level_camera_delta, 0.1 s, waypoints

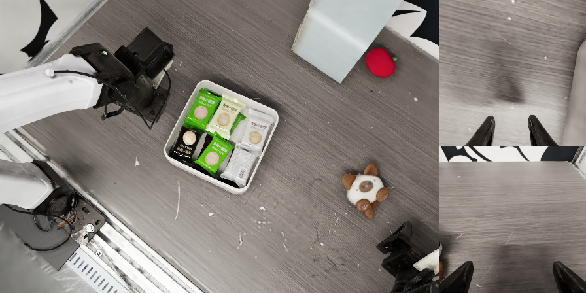R 391 710 -10, 58 49 65, 75 -2 -66, 85. L -144 731 275, 9 98 18, 90 0 -44, 36. Camera 763, 0 97 24, 100 0 0

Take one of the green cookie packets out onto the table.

L500470500500500500520
